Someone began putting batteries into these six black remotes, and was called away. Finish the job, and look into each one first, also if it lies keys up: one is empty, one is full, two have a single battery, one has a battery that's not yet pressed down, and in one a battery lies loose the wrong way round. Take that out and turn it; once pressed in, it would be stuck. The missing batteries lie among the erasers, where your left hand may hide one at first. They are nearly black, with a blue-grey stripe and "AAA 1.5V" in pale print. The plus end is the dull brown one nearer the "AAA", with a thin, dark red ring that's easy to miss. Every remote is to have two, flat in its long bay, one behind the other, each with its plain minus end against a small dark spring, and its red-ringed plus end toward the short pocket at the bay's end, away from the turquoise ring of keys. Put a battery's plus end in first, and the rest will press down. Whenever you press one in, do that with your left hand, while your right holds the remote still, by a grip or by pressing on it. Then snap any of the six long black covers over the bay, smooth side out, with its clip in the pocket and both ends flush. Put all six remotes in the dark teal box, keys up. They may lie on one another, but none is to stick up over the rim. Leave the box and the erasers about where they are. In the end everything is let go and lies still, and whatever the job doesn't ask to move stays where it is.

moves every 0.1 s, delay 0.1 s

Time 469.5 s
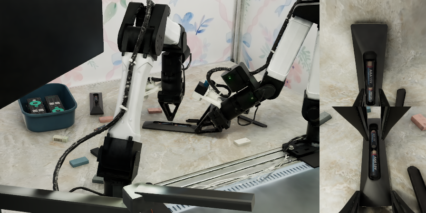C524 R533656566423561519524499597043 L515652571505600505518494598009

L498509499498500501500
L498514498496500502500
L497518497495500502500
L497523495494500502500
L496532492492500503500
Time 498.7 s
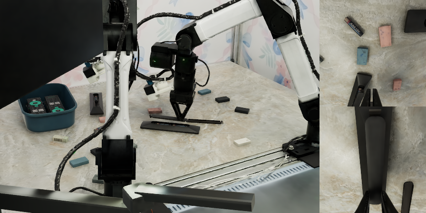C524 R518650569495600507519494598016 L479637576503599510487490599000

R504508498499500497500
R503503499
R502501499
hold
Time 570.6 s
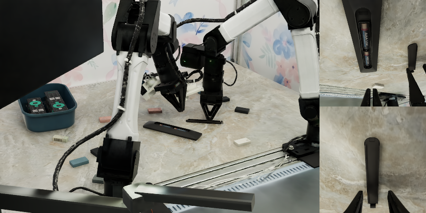C524 R541656583497600507511493599035 L521641562538592491546490588000

R507512496498500497500
R508510496498500497500
R508509496498500497500
R507507496498500498500
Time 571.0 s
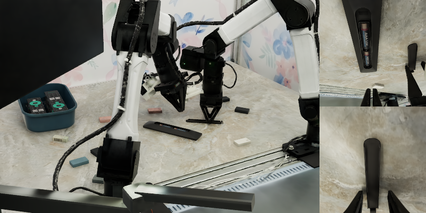C524 R541657583497600507511493599035 L521641562538592491546490588000

R508507496498501498500
R508507496498501497500
R508507495498500497500
R506505496498500498500
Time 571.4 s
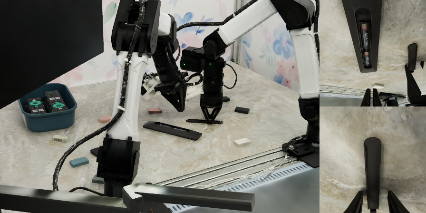C524 R541658583498600507511494599035 L521641562538592491546490588000

R505503497
R502501498
R502501498
R502501498
R502501498
R502501498
R502501498
R502501498
R502501497
R502501497
R502501498
R502501498499500499476 L497498501504501497500
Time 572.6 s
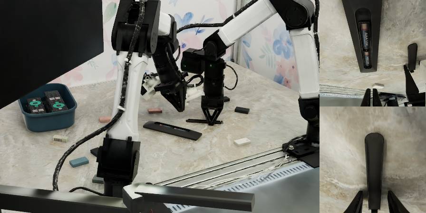C524 R542659582499600506511494599035 L521641562538592491546490588000

R502501498499500499476 L494497501509502493500
R499488499501498501487 L491493501514503490500
R497476500502497503495 L490483506520503487500
R495471501506492508495 L493475513525504485514
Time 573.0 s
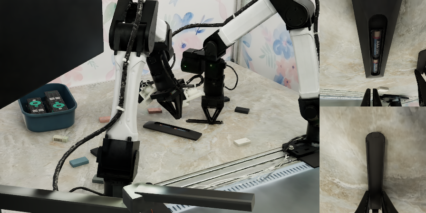C524 R542659582499600505511495599016 L518645559541591491546488588000

R490467502509486513495 L496475515526504485508
R485467504513482519504 L497478515525505485511
R480470506515481521500 L496479514524505485500
R476473508516480522500 L496478514525506485513
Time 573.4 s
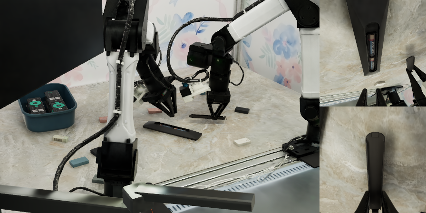C524 R544653579491599508500492600016 L515643559552585506544467584011

R472473510516480523500 L495477513526506485509
R469472511517479525500 L496476513526506486514
R468470511517479525500 L496475513526506486509
R466469510517479526500 L496474513527506486514
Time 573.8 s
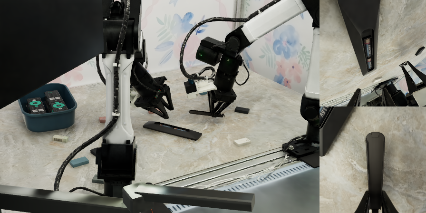C524 R543651579474595515484480597016 L511643559562576517541449576028

R465467510517479527500 L496474512527506485509
R465467510517479527500 L495473512527506485514
R464466510517479527500 L495472513528506486509
R463465510517480528500 L495472512528506486514
